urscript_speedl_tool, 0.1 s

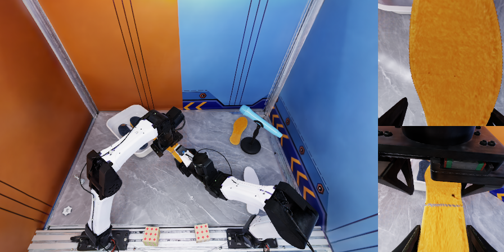R -42 706 430, -58 33 74, 70 -25 66, 58. L -103 703 475, 1 98 22, 73 -16 67, 90. Camera 878, -1 76 65, 100 1 0

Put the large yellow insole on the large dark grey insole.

speedl(in_tool([0.018, 0.014, 0.001, -0.08, 0.06, 0.00]), a=5) # right
rq_move(151) # right
speedl(in_tool([0.004, 0.003, -0.008, -0.02, 0.02, 0.00]), a=5) # left
rq_move(0) # left
